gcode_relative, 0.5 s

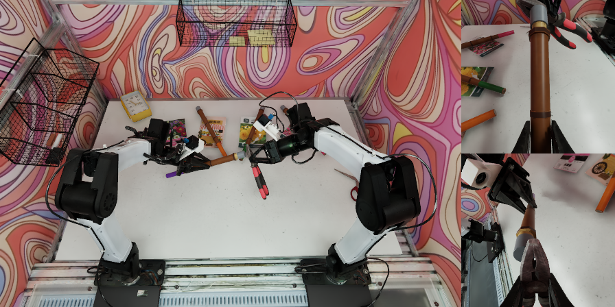R 301 -66 179, -4 85 -52, 65 -37 -67, 25. L 314 88 128, -1 -93 -38, -100 2 -1, 19. Camera -144 14 854, 57 -1 -82, -1 -100 1

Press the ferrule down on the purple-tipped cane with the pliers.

T1 G91 G1 X0.1 Y0.0 Z-0.9 A0.0 B-0.2 C0.1 S0.0
T2 G91 G1 X0.0 Y0.0 Z0.0 A0.0 B0.0 C0.0 S0.0
